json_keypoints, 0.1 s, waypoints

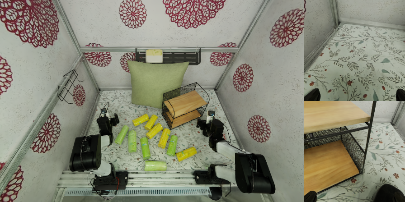R 349 -327 115, 92 -8 -39, -7 -100 5, 94. L 386 374 105, 91 23 -35, 25 -97 2, 94. Camera -115 61 898, 63 -1 -78, -1 -100 0
{"right": {"points": [238.5, -317.8, 162.2, 352.3, -270.7, 112.4, 344.9, -384.1, 118.3]}, "left": {"points": [277.3, 346.6, 146.9, 400.5, 319.0, 105.9, 372.0, 429.1, 103.8]}}

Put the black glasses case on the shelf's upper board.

{"right": {"points": [227.4, -345.4, 193.8, 315.1, -297.3, 106.4, 305.1, -410.7, 108.1]}}
